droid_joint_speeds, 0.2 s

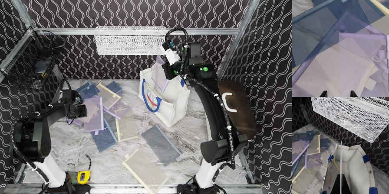R joints 14 101 122 -52 -17 -16, 454 -142 390, 72 48 -50, 59 -80 8, 2. L joints 3 102 63 -23 3 -7, 415 322 58, 47 -2 -88, 14 -98 10, 39. Camera -129 -55 885, 63 0 -78, 0 -100 0

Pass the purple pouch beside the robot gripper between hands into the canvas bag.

[0.07, 0.02, -0.40, 0.21, 0.10, -0.02, 1.00, 0.00, 0.20, -0.09, 0.29, 0.00, -0.01, 0.58]
